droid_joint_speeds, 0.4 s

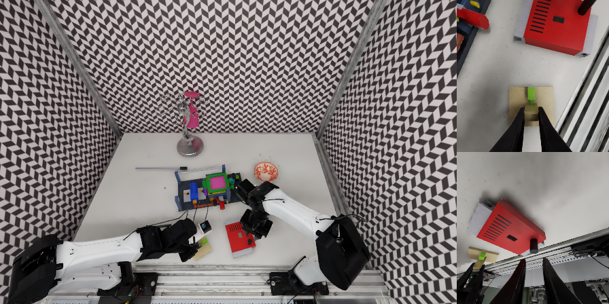R joints 38 83 56 -69 -14 67, 143 -142 82, -23 13 -97, -51 -86 0, 27. L joints -64 68 30 -21 -3 -3, 127 63 42, 25 -43 -87, -87 -50 0, 20. Camera -107 -60 880, 63 0 -77, 0 -100 -1

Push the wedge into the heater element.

[0.00, 0.00, 0.00, 0.00, 0.00, 0.00, 0.69, 0.00, -0.13, 0.25, -0.38, 0.00, 0.00, 0.91]
